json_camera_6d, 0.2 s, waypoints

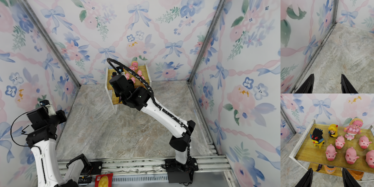R -100 -57 664, -25 -41 88, 95 -26 16, 48. L -491 124 703, -34 -21 92, 90 -37 25, 48. Camera 892, -3 -62 -78
{"right": {"position": [-0.100, -0.057, 0.664], "rotation": [-0.160, -0.875, -0.457, 0.954, -0.256, 0.157], "gripper": 0.048}, "left": {"position": [-0.491, 0.124, 0.703], "rotation": [-0.288, -0.906, -0.311, 0.896, -0.369, 0.245], "gripper": 0.048}}

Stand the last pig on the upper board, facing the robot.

{"right": {"position": [-0.089, -0.048, 0.649], "rotation": [-0.146, -0.879, -0.454, 0.962, -0.234, 0.144], "gripper": 0.048}, "left": {"position": [-0.491, 0.123, 0.703], "rotation": [-0.287, -0.906, -0.312, 0.897, -0.369, 0.245], "gripper": 0.049}}
